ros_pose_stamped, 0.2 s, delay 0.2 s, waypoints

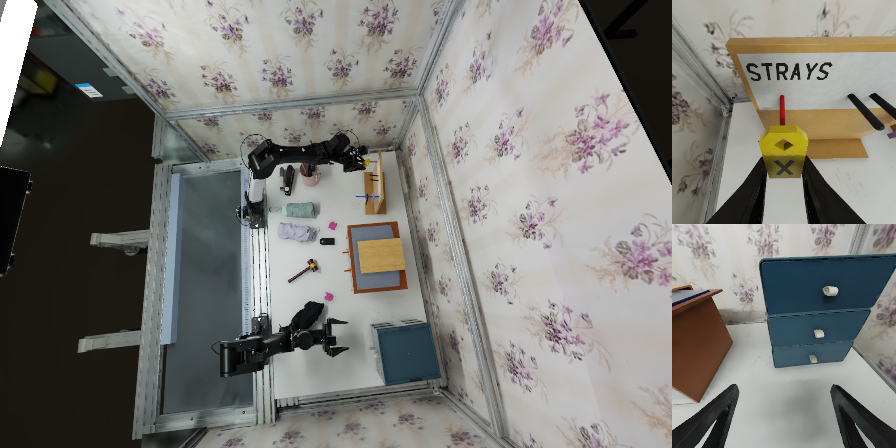R 368 -310 124, 98 -8 -20, -9 -100 -3, 89. L 537 420 150, 83 -11 -54, -12 -99 1, 33. Camera 352 -168 1279, 3 27 -96, 99 -11 0
right_pose: {position: {x: 0.3684, y: -0.3102, z: 0.1241}, orientation: {x: 0.772, y: -0.044, z: 0.634, w: 0.015}}
right_gripper: {position: 0.0892}
left_pose: {position: {x: 0.5371, y: 0.4198, z: 0.1500}, orientation: {x: 0.877, y: -0.050, z: 0.476, w: 0.035}}
left_gripper: {position: 0.0332}

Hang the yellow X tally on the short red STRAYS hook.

right_pose: {position: {x: 0.3684, y: -0.3102, z: 0.1242}, orientation: {x: 0.772, y: -0.044, z: 0.634, w: 0.015}}
left_pose: {position: {x: 0.5444, y: 0.4207, z: 0.1475}, orientation: {x: 0.877, y: -0.046, z: 0.477, w: 0.029}}
left_gripper: {position: 0.0223}
